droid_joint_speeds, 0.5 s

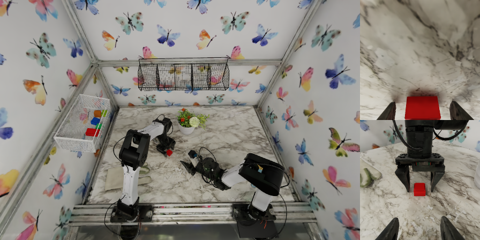R joints 55 104 27 60 3 0, 253 32 90, 61 74 -28, 77 -63 0, 53. L joints -21 123 87 -59 15 -71, 336 134 18, -16 -20 -97, 77 -63 0, 60. Camera -117 65 897, 63 -1 -78, -1 -100 0

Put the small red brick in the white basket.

[0.00, 0.00, 0.00, 0.00, 0.00, 0.00, 0.41, 0.00, -0.02, 0.03, -0.05, 0.00, 0.00, 1.00]
